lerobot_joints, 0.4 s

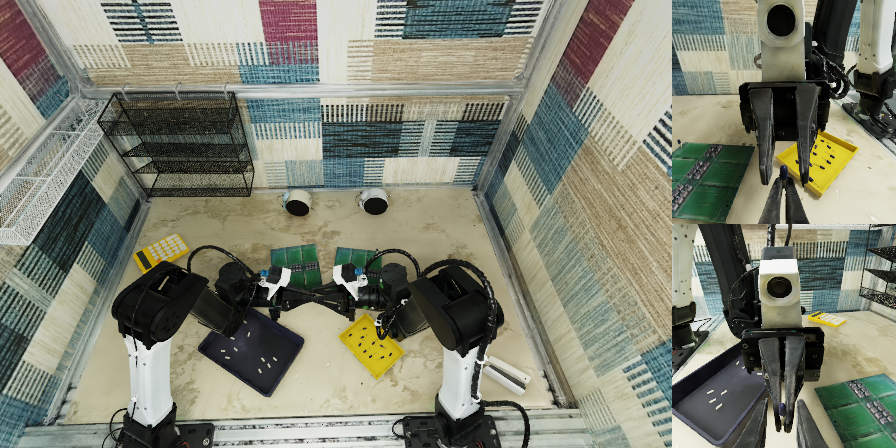R joints 24 109 30 76 -62 -1, 277 -25 129, 9 100 -2, 100 -9 -4, 20. L joints -26 119 39 79 69 0, 279 -4 113, -8 -100 0, -100 8 1, 3. Camera -127 -61 884, 63 -1 -77, -3 -100 -1
{"right_j1.pos": 24.1, "right_j2.pos": 108.9, "right_j3.pos": 29.9, "right_j4.pos": 76.2, "right_j5.pos": -61.7, "right_j6.pos": -0.9, "right_grip.pos": 22, "left_j1.pos": -26.3, "left_j2.pos": 119.1, "left_j3.pos": 39.2, "left_j4.pos": 79.4, "left_j5.pos": 68.8, "left_j6.pos": 0.4, "left_grip.pos": 3}

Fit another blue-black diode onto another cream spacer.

{"right_j1.pos": 24.0, "right_j2.pos": 101.1, "right_j3.pos": 30.1, "right_j4.pos": 63.3, "right_j5.pos": -60.3, "right_j6.pos": -6.3, "right_grip.pos": 59, "left_j1.pos": -26.3, "left_j2.pos": 119.5, "left_j3.pos": 39.5, "left_j4.pos": 79.6, "left_j5.pos": 68.9, "left_j6.pos": 0.1, "left_grip.pos": 0}
